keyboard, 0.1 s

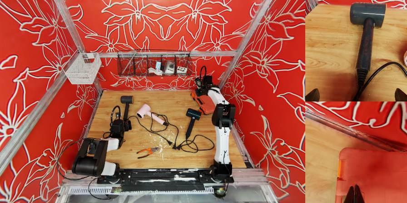R 397 776 769, -1 78 63, 93 -22 29, 0. L -237 804 485, -13 49 86, 99 0 15, 96. Camera 877, -1 76 65, 100 1 0

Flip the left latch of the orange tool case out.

R> a2 f2 w3 i1
